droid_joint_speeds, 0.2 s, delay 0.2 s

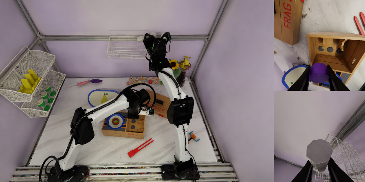R joints 13 127 132 3 0 66, 639 -142 451, 97 22 12, 20 -37 -91, 33. L joints -53 129 121 -75 -7 44, 299 -57 125, 19 -3 -98, -98 10 -19, 37. Camera -125 -61 881, 63 -2 -77, -2 -100 0

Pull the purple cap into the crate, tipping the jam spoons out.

[-0.06, 0.07, 0.06, -0.02, -0.43, -1.01, 0.79, 0.01, 0.01, 0.01, -0.01, 0.00, 0.01, 0.76]
